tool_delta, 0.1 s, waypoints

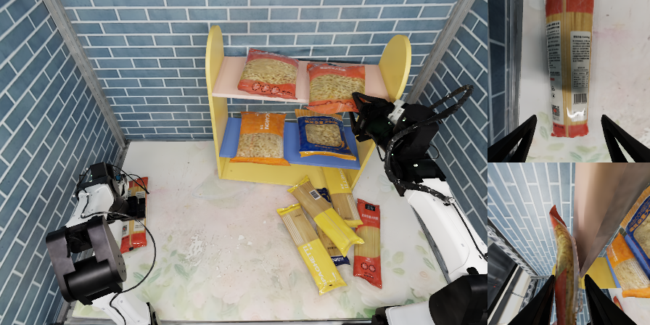R 285 456 581, -34 0 94, 1 100 0, 39. L -380 806 448, -6 97 24, 98 1 19, 91. Camera 882, 0 77 64, 100 1 0

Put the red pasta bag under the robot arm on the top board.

R501504502498500500542 L507497517500499500501
